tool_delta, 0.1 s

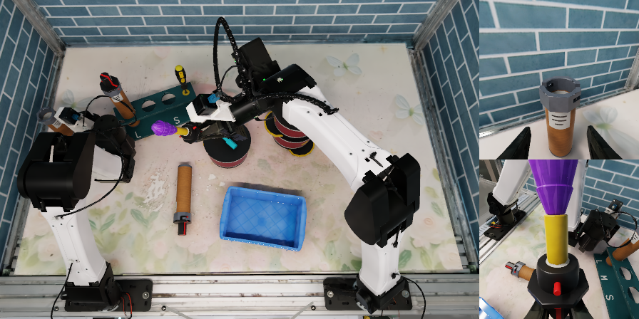R -94 609 303, -86 42 -29, -37 -13 92, 20. L -470 767 405, -93 4 36, 36 -1 93, 58. Camera 845, -1 93 37, 100 1 0

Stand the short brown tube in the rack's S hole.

R500500500500500500488 L502501519499500501501
